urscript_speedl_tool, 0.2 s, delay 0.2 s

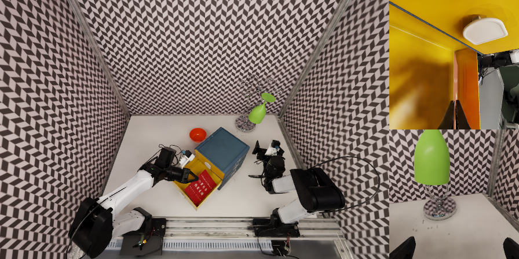R 381 735 485, 19 6 98, 98 3 -19, 93. L -6 731 293, 86 52 -2, 45 -77 -45, 1. Camera 889, -1 78 63, 100 2 0

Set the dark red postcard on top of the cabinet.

speedl(in_tool([0.000, 0.000, 0.000, 0.00, 0.00, 0.00]), a=5) # right
rq_move(0) # right
speedl(in_tool([0.074, 0.164, -0.121, 0.00, 0.00, 0.00]), a=5) # left
rq_move(255) # left
